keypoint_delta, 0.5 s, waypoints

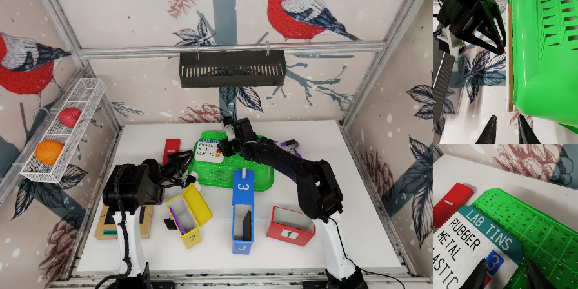R 12 780 634, -49 64 59, 84 17 51, 42. L -128 792 591, 74 0 67, 0 100 0, 22. Camera 894, -2 78 63, 100 3 0

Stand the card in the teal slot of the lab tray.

R472500481489501483491503496 L502500501502497498502506499
